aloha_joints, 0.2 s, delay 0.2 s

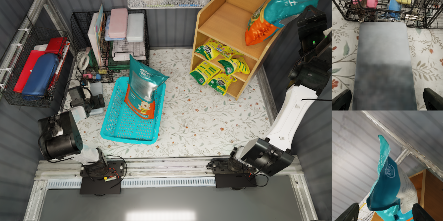R joints -36 71 87 -9 -24 56, 353 -465 520, 98 -18 10, -3 -61 -80, 65. L joints 17 85 33 6 6 7, 354 390 51, 69 9 -72, 14 -99 1, 89. Camera -186 -5 936, 46 1 -89, -2 -100 -2
[0.292, 1.476, 0.575, 0.099, 0.097, 0.116, 0.99, -0.623, 1.231, 1.514, -0.153, -0.423, 0.970, 0.72]

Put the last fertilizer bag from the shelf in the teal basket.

[0.292, 1.476, 0.575, 0.099, 0.097, 0.116, 1.00, -0.529, 1.375, 1.647, -0.133, -0.291, 0.955, 0.72]
